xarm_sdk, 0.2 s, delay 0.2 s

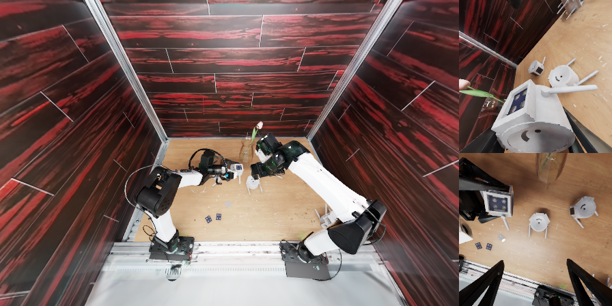R 287 -107 225, 26 15 -95, 33 -94 -6, 93. L 361 14 130, 25 -92 -30, -68 5 -73, 72. Camera -58 26 795, 63 4 -78, 5 -100 -1
right.set_servo_cartesian([287.0, -107.4, 225.3, -176.4, -17.0, 18.3])
right.set_gripper_position(845)
left.set_servo_cartesian([361.0, 14.1, 130.3, -112.3, -37.6, -150.5])
left.set_gripper_position(649)

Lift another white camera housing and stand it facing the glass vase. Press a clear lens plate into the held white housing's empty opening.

right.set_servo_cartesian([259.4, -162.1, 217.6, -177.3, -13.2, 26.1])
right.set_gripper_position(850)
left.set_servo_cartesian([359.1, 16.3, 122.9, -130.0, -33.3, -137.9])
left.set_gripper_position(281)
